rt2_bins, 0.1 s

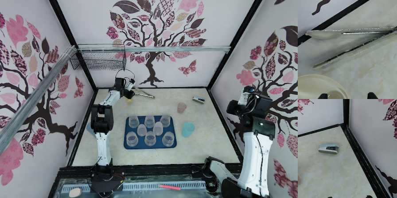R 259 -410 361, 80 -30 -51, -36 -93 -1, 30. L 567 186 134, 59 -43 -69, -62 -78 -5, 39. Camera -132 69 878, 64 -2 -76, -3 -100 1

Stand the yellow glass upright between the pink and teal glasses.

0 128 128 128 128 128 128 171 128 128 128 128 127 128 255
